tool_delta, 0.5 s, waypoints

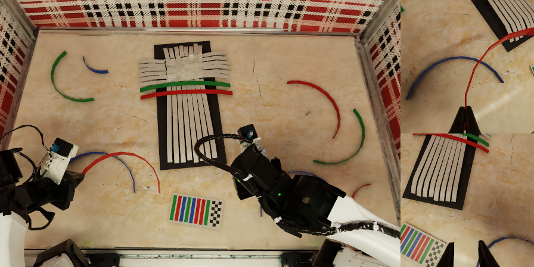R 111 692 222, -19 78 60, 95 -1 32, 30. L -292 741 204, 37 78 50, 88 -13 -45, 1. Camera 859, 1 92 40, 100 -1 0

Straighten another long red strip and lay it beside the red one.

R500500500500500500501 L529556526509503492499
